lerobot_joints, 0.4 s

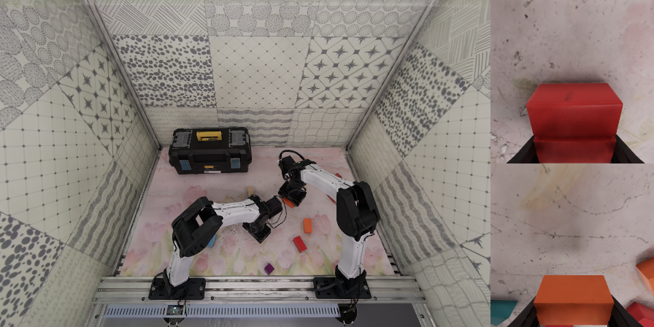R joints 25 113 86 -62 0 64, 336 -150 73, 0 1 -100, -64 -77 0, 59. L joints -56 113 75 -50 -1 -11, 199 6 27, 1 -2 -100, -71 -70 1, 59. Camera -117 61 903, 63 -1 -78, -1 -100 1
{"right_j1.pos": 25.2, "right_j2.pos": 112.9, "right_j3.pos": 85.9, "right_j4.pos": -62.3, "right_j5.pos": -0.1, "right_j6.pos": 63.6, "right_grip.pos": 63, "left_j1.pos": -56.1, "left_j2.pos": 113.3, "left_j3.pos": 74.9, "left_j4.pos": -49.8, "left_j5.pos": -1.0, "left_j6.pos": -11.0, "left_grip.pos": 64}

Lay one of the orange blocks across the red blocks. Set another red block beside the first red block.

{"right_j1.pos": 25.2, "right_j2.pos": 112.9, "right_j3.pos": 85.9, "right_j4.pos": -62.3, "right_j5.pos": -0.1, "right_j6.pos": 63.6, "right_grip.pos": 51, "left_j1.pos": -56.1, "left_j2.pos": 112.8, "left_j3.pos": 74.1, "left_j4.pos": -49.9, "left_j5.pos": -1.0, "left_j6.pos": -11.2, "left_grip.pos": 53}
